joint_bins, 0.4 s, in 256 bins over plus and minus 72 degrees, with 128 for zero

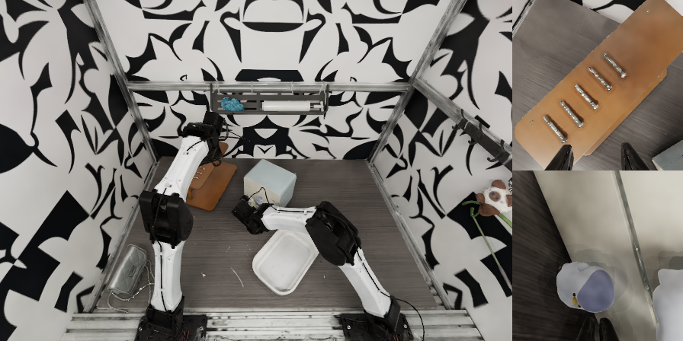R joints 53 135 96 -35 46 5, 397 7 19, 69 -29 -67, 37 -65 66, 3. L joints -13 123 132 -70 -21 -33, 505 253 235, 50 26 -83, 45 -89 -1, 35. Camera -120 75 820, 69 -2 -72, -1 -100 2

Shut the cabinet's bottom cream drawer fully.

128 128 128 129 128 128 9 128 128 128 128 128 128 103
